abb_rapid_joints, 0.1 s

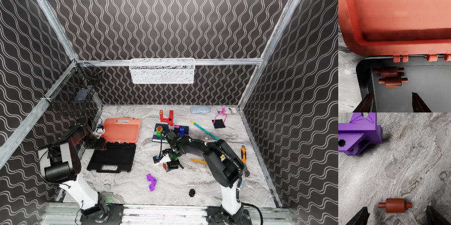R joints 41 113 70 -36 -27 -68, 246 6 28, -17 47 -87, 93 36 1, 74. L joints 20 106 71 -49 3 22, 336 420 55, 13 -1 -99, -4 -100 0, 52. Camera -82 -44 870, 66 4 -75, 3 -100 -3
T_ROB_R: MoveAbsJ [40.6,113.2,70.4,-35.7,-27.4,-68.3], vmax, fine, tool0;
T_ROB_R: g_MoveTo 73.6;
T_ROB_L: MoveAbsJ [19.8,105.5,71.3,-48.6,3.2,22.3], vmax, fine, tool0;
T_ROB_L: g_MoveTo 52.3;

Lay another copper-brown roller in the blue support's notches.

T_ROB_R: MoveAbsJ [41.0,114.1,68.4,-32.6,-27.1,-66.9], vmax, fine, tool0;
T_ROB_L: g_MoveTo 51.7;
